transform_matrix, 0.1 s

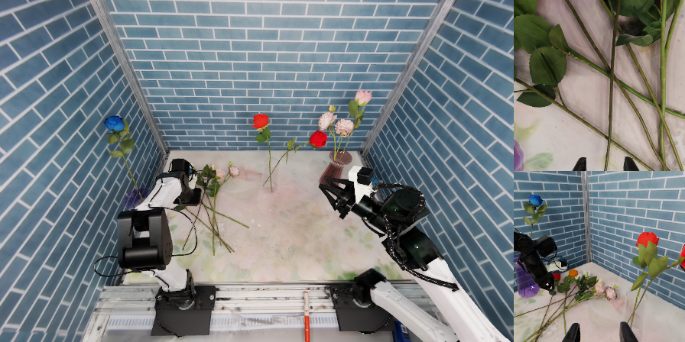R 215 -137 398, 68 73 0, 73 -68 0, 28. L 341 329 107, 28 -1 -96, -4 -100 0, 26. Camera -145 73 876, 65 -2 -76, -1 -100 1
right matrix: -0.004 0.735 0.678 0.215 -0.002 -0.678 0.735 -0.137 1.000 0.001 0.005 0.398; gripper: 0.028
left matrix: 0.960 -0.042 0.276 0.341 -0.042 -0.999 -0.009 0.329 0.276 -0.003 -0.961 0.107; gripper: 0.026

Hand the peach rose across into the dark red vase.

right matrix: -0.005 0.734 0.680 0.215 -0.003 -0.680 0.734 -0.137 1.000 0.002 0.005 0.399
left matrix: 0.966 -0.059 0.253 0.337 -0.057 -0.998 -0.017 0.326 0.254 0.002 -0.967 0.092
